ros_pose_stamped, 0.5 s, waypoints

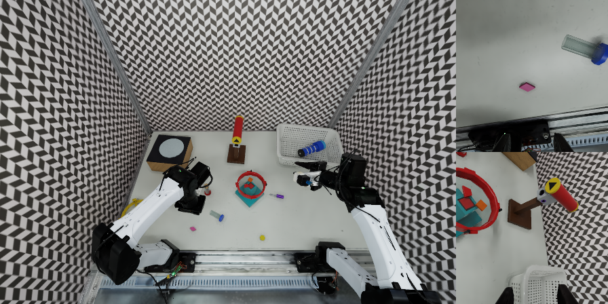R 279 -201 271, 64 65 -42, 61 -9 79, 38. L 162 210 145, -3 2 -100, -20 -98 -2, 38. Camera -118 68 881, 62 0 -79, 0 -100 0
right_pose: {position: {x: 0.2791, y: -0.2008, z: 0.2708}, orientation: {x: 0.509, y: 0.671, z: 0.535, w: 0.070}}
right_gripper: {position: 0.0376}
left_pose: {position: {x: 0.1615, y: 0.2104, z: 0.1449}, orientation: {x: -0.995, y: 0.102, z: 0.016, w: 0.009}}
left_gripper: {position: 0.0379}

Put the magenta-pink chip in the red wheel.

right_pose: {position: {x: 0.2792, y: -0.2008, z: 0.2710}, orientation: {x: 0.508, y: 0.671, z: 0.535, w: 0.070}}
right_gripper: {position: 0.0385}
left_pose: {position: {x: 0.1405, y: 0.2265, z: 0.0700}, orientation: {x: -0.988, y: 0.123, z: 0.087, w: 0.012}}
left_gripper: {position: 0.0386}
